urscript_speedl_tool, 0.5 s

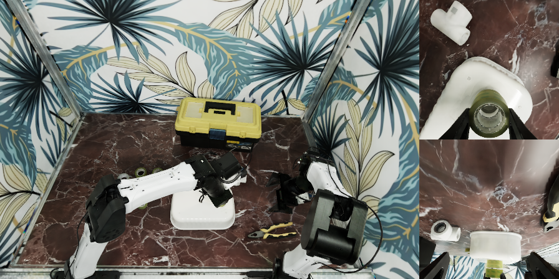R 241 797 375, -50 86 7, -3 7 -100, 89. L 62 776 367, 28 95 15, 51 -1 -86, 45. Camera 883, 2 78 62, 100 -3 0

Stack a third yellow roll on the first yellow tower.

speedl(in_tool([0.000, 0.000, 0.000, 0.00, 0.00, 0.00]), a=5) # right
rq_move(0) # right
speedl(in_tool([0.005, -0.031, -0.098, -0.07, -0.01, 0.15]), a=5) # left
rq_move(56) # left
